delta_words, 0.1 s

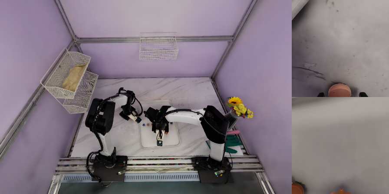R 79 819 335, -1 100 1, -100 -1 9, 16. L -137 836 452, -1 100 -1, -61 -1 -79, 30. Camera 861, -1 79 61, 100 1 0

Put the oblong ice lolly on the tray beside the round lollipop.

R right 3 down 23 tipnear 1 tipright 1 close 4 L down 11 away 2 tipaway 0 close 1
